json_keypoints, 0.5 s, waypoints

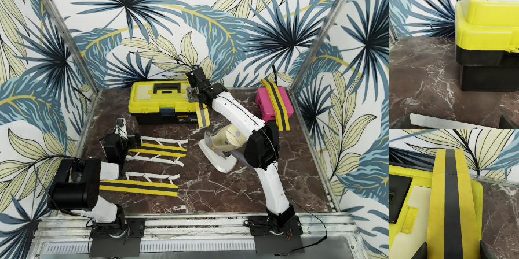R 530 -6 201, 74 10 -66, 18 -98 6, 50. L 388 308 99, 95 1 -32, 1 -100 0, 87. Camera -140 24 891, 56 -2 -83, -2 -100 1
{"right": {"points": [441.2, -18.1, 281.3, 523.8, 28.0, 199.6, 536.3, -40.6, 203.4]}, "left": {"points": [274.5, 306.7, 137.4, 388.6, 254.6, 98.5, 387.5, 361.4, 98.6]}}

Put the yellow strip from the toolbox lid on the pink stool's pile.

{"right": {"points": [438.4, -125.2, 398.8, 524.5, -74.7, 325.9, 538.4, -132.2, 326.6]}}
